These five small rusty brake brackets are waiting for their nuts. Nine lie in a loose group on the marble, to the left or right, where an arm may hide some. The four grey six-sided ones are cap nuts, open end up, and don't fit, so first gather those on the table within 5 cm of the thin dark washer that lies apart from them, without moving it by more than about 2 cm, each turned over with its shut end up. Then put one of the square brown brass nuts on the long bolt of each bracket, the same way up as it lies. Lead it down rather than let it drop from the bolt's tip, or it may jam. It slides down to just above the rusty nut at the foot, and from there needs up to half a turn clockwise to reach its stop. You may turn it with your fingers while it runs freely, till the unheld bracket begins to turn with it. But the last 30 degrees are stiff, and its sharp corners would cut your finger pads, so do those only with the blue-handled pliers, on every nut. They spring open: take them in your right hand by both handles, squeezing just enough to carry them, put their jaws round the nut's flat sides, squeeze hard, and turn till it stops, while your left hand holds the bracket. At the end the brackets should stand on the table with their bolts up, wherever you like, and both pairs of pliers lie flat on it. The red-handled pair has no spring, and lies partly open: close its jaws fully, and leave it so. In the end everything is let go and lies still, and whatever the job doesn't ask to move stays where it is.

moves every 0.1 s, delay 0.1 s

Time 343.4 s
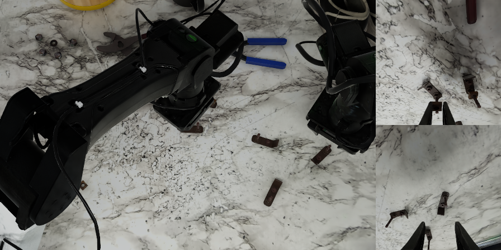C570 R564699319499600500582501443038 L503706332503600502564496577012

L503485500503498498490
L502488499
L501494499
hold
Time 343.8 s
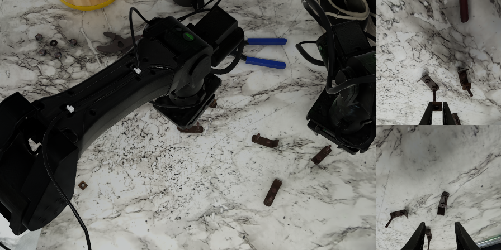C570 R564699319499600500582501443038 L504702332506600505563492577012

hold
L498501500
L498501500
hold
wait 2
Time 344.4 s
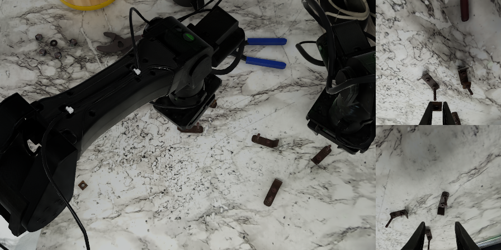C570 R564699319499600500582501443038 L504702331506600505563493578012

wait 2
L501501500
L503502499
L506503496
L509504494
L509505494
L508506495
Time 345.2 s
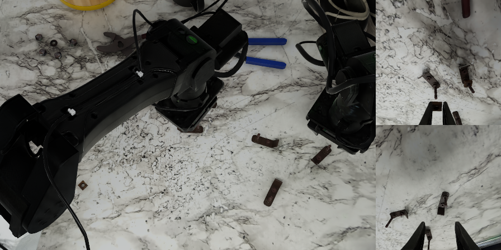C570 R564699319499600500582501443038 L506702330505600505563493577012

L506508497
L505510499
L503512499
L502513500
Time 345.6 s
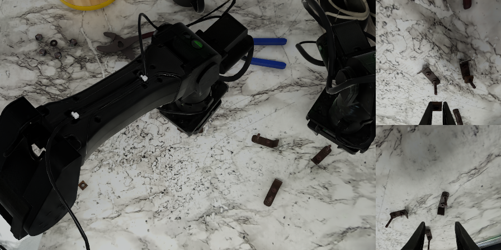C570 R564699319499600500582501443038 L507702329506600506563492577012

L501513499
L502512500
L501511500
L501511499
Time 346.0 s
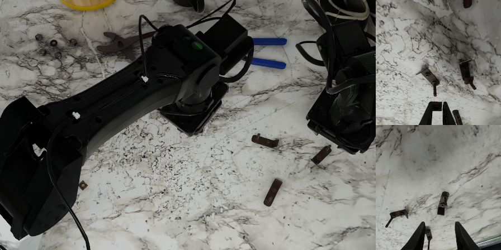C570 R564699319499600500582501443038 L507703329506600506563492577012

L501511499
L501511499
L501510499
L500508499
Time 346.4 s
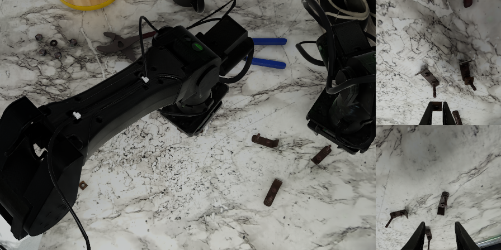C570 R564699319499600500582501443038 L507704329506600506563492578012

L500507499
L500503499
hold
hold
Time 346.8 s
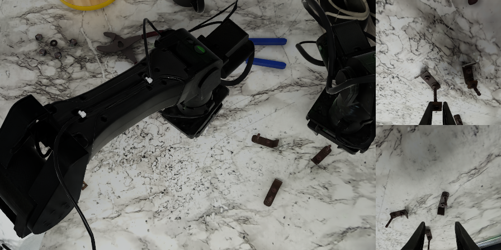C570 R564699319499600500582501443038 L507705329505600505563493578012

hold
L499502500
L499505500499500501490
L499506499
L499508499498501501490
L498508499498500502490
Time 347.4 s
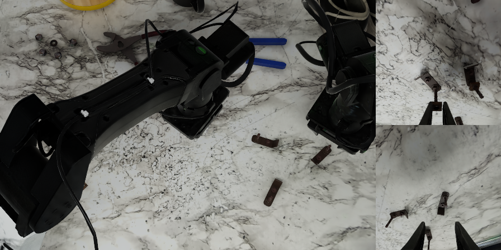C570 R564699319499600500582501443038 L507707329504600504563494578012

L499507499
L499508499
L498507499498501501490
L499505499
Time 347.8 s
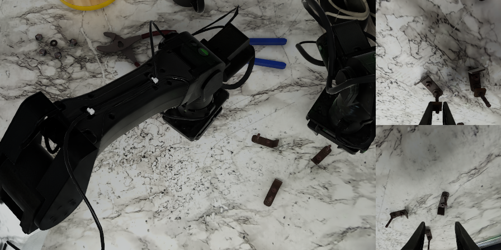C570 R564699319499600500582501443038 L507709329503600503563496578012

L498506499
L498505499498500501490
L499503499
L499503499
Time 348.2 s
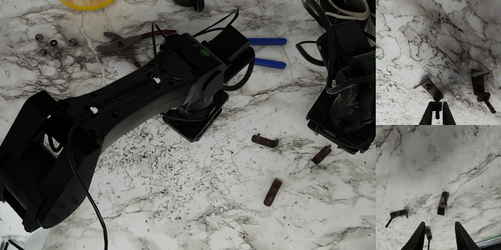C570 R564699319499600500582501443038 L506711328502600502563497578012

L499501500499501500515
L499500500499501500515
L499499500500501500513
hold
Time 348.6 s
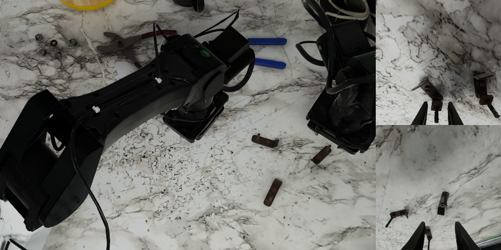C570 R564699319499600500582501443038 L506711328501600502563498578026

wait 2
L500501500
L500502501499500501500
L501502501
L501502501
hold
L501497501
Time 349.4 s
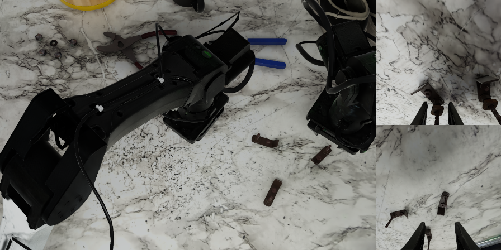C570 R564699319499600500582501443038 L506713328500600500563499578026

L501496501
L501497501
L500498501
hold
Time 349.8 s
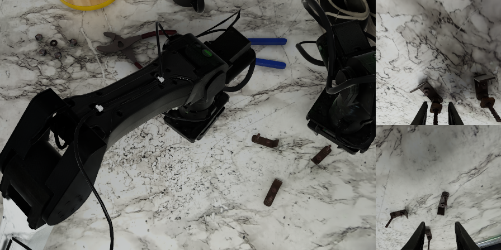C570 R564699319499600500582501443038 L507712329501600501563499578026

hold
hold
L500500500500515500500
L500500499500529500500
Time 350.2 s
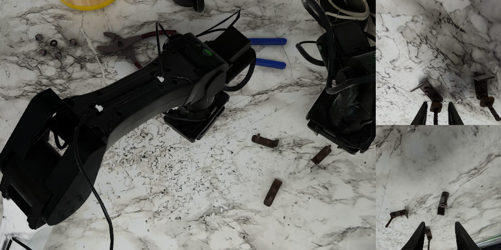C570 R564699319499600500582501443038 L506712328500600501565499576026

L501500499500527500488
L501501499500518500488
L500500500500510500493
L501500500500505500500
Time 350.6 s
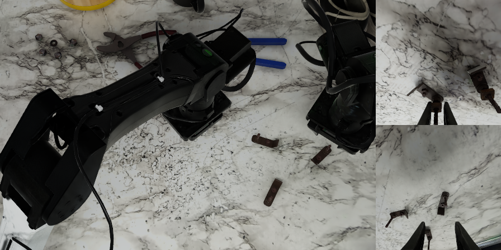C570 R564699319499600500582501443038 L506712328500600501579499561015

L501500499500503500500
L501501500
hold
hold
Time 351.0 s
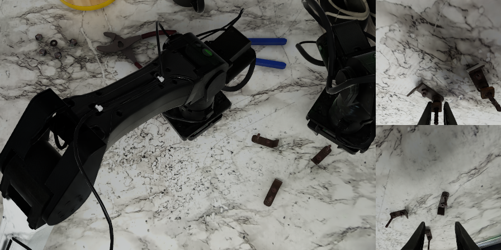C570 R564699319499600500582501443038 L506712328500600500580499560015

hold
hold
L501502500500518500500
L501502500500537500500
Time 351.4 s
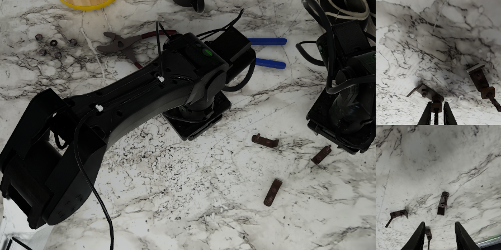C570 R564699319499600500582501443038 L506712328500600500582500557015

L501502500500548500500
L501501500500552500500
L501501500500553500500
L501500500500554499500
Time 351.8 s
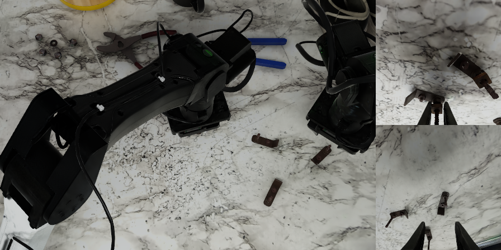C570 R564699319499600500582501443038 L506712328500600500599500514015

L501500500500540499500
L501500500500525499500
L501500500500512499500
L501500500500506499500
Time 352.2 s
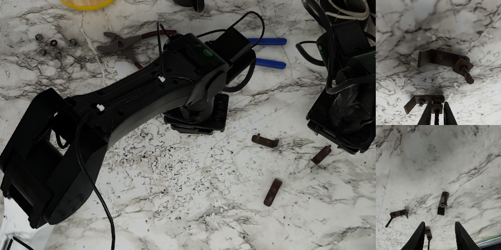C570 R564699319499600500582501443038 L507712328500600499598500482015

L501500500500503499500
hold
hold
hold
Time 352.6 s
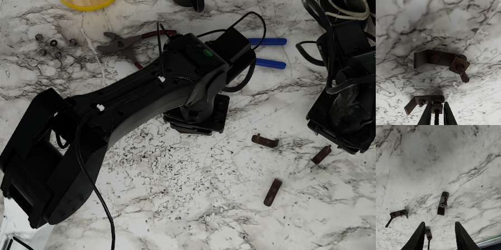C570 R564699319499600500582501443038 L507712328500600499598500479015

hold
hold
hold
hold
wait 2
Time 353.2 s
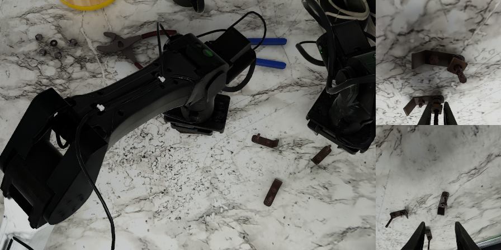C570 R564699319499600500582501443038 L507713328501600499598499479015

hold
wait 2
L499499500500515500500
L499499501500530500500
L500499500501542500500
